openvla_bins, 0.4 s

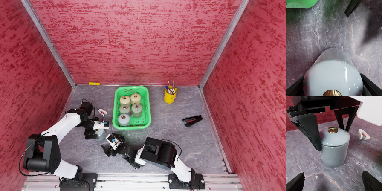R -222 291 860, -80 -31 52, 58 -63 51, 89. L -302 238 885, 22 58 78, 9 79 -61, 82. Camera 923, 1 -62 -78

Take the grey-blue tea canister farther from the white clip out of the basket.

128 128 128 128 128 128 255 128 127 128 128 126 127 255
